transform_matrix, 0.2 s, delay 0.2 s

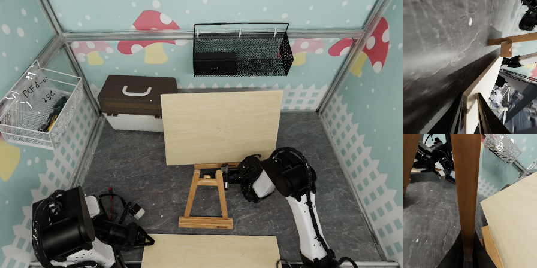R 333 25 62, 2 100 -5, 86 0 51, 12. L 96 221 29, -9 -82 -57, 7 -58 81, 26. Camera -122 44 880, 64 0 -77, 0 -100 0
right matrix: -0.510 0.860 0.025 0.333 0.055 0.004 0.998 0.025 0.858 0.511 -0.050 0.062; gripper: 0.012
left matrix: 0.993 0.073 -0.093 0.096 -0.034 -0.577 -0.816 0.221 -0.113 0.813 -0.571 0.029; gripper: 0.026

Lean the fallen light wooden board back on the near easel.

right matrix: -0.535 0.845 0.008 0.328 0.037 0.014 0.999 0.025 0.844 0.535 -0.039 0.063; gripper: 0.000
left matrix: 0.993 0.074 -0.092 0.097 -0.033 -0.577 -0.816 0.221 -0.113 0.813 -0.571 0.029; gripper: 0.025
